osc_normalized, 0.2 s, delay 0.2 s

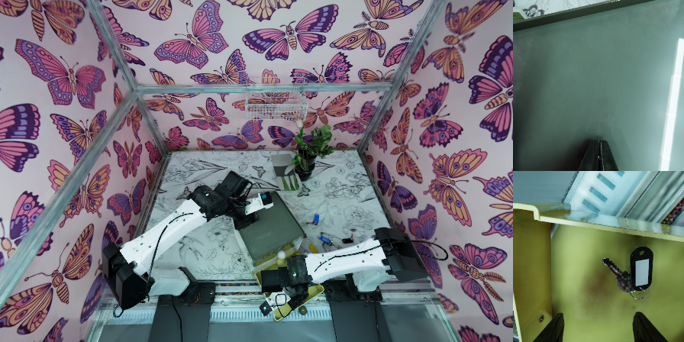R -14 -60 59, -4 1 -100, 82 57 -3, 58. L 193 50 223, 13 -57 -81, -98 -22 0, 0. Camera -153 47 902, 64 0 -77, -1 -100 -1

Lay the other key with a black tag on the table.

[0.001, -0.001, -0.002, 0.000, 0.000, 0.000, -0.27, -0.003, 0.004, 0.000, 0.000, 0.000, 0.000, 1.00]
